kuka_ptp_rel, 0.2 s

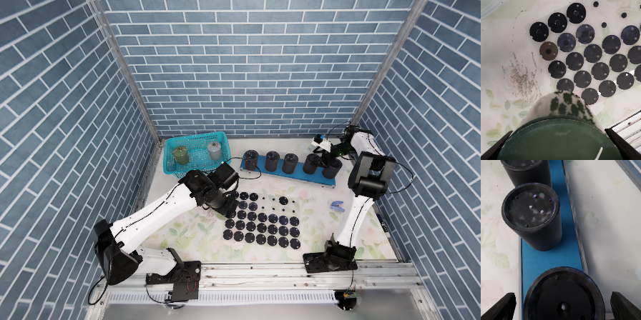R joints -22 123 105 -68 -44 -85, 443 -349 133, 28 64 -72, 91 -42 -2, 84. L joints -51 76 73 -70 -4 -15, 185 102 202, 25 -17 -95, -58 -82 0, 78. Camera -154 53 883, 63 -3 -78, -6 -100 -1

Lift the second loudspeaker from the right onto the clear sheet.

R: PTP_REL {A1 0.69, A2 -0.02, A3 -0.11, A4 0.44, A5 2.19, A6 0.86}
R: GRIP(84.5)
L: GRIP(66.3)
